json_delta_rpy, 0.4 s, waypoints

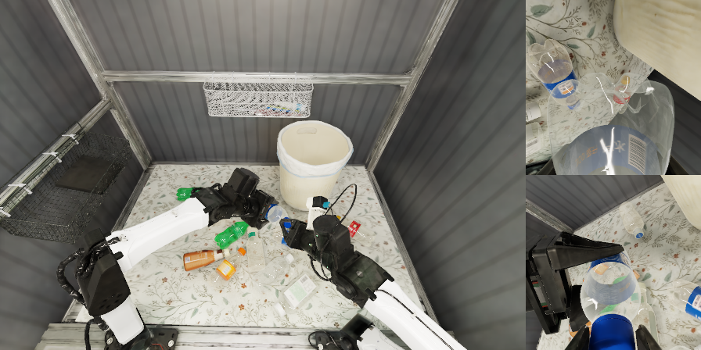R 261 -121 246, 74 51 -43, 14 -75 -65, 29. L 333 -73 206, 33 -64 -69, 63 -39 67, 57. Camera -62 -59 809, 68 2 -74, 2 -100 -1

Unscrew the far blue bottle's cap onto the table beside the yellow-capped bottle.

{"right": {"position": {"x": -2.5, "y": -1.4, "z": 2.0}, "rotation": {"roll": -50.9, "pitch": -16.4, "yaw": 34.4}, "grip": 0.00}, "left": {"position": {"x": 0.4, "y": 0.8, "z": 0.1}, "rotation": {"roll": 0.1, "pitch": -0.2, "yaw": -0.5}, "grip": 0.17}}
